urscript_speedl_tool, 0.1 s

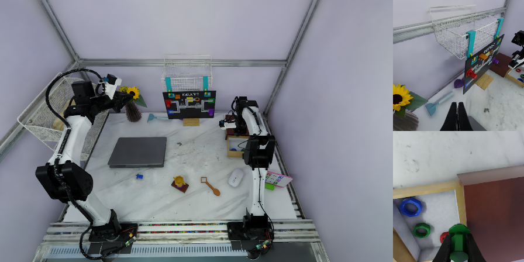R 248 783 620, 3 99 12, 16 -13 98, 17. L -302 509 613, 67 27 69, 71 0 -70, 0. Camera 881, 1 78 63, 100 -1 0

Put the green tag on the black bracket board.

speedl(in_tool([0.136, 0.013, -0.183, -0.69, -0.05, 0.49]), a=5) # right
rq_move(255) # right
speedl(in_tool([0.000, 0.000, 0.000, 0.00, 0.00, 0.00]), a=5) # left
rq_move(255) # left
